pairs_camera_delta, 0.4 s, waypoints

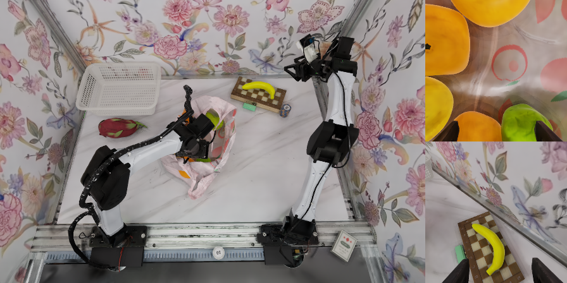R 308 -296 923, -59 -34 73, 74 -60 32, 59. L -72 41 939, 4 22 98, 100 7 -6, 74. Camera 931, -1 -46 -89

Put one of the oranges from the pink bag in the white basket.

R: rotation rx=+0.0 ry=-0.1 rz=+0.0 grip=+1 | L: position x=-10 y=-33 z=+3 rotation rx=+8.9 ry=+0.3 rz=+2.3 grip=+1
